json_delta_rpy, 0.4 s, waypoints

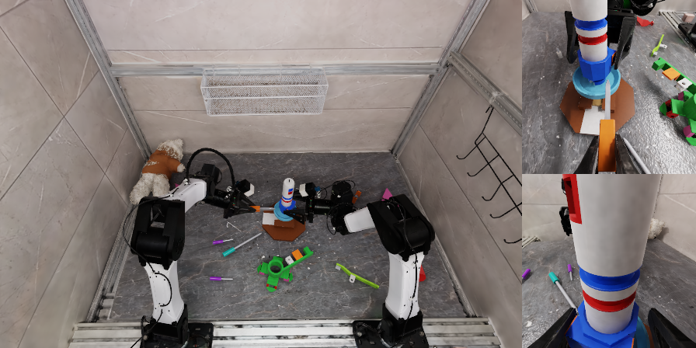R 388 -36 119, 18 98 -10, 98 -18 0, 68. L 370 95 123, -4 -89 -46, -100 3 3, 14. Camera -122 67 897, 64 -1 -77, -1 -100 0

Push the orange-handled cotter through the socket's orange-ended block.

{"right": {"position": {"x": -5.1, "y": 3.1, "z": 2.2}, "rotation": {"roll": 0.5, "pitch": -0.3, "yaw": 2.3}}, "left": {"position": {"x": 0.0, "y": 0.0, "z": 0.4}, "rotation": {"roll": -0.2, "pitch": -0.2, "yaw": 0.0}, "grip": 0.00}}
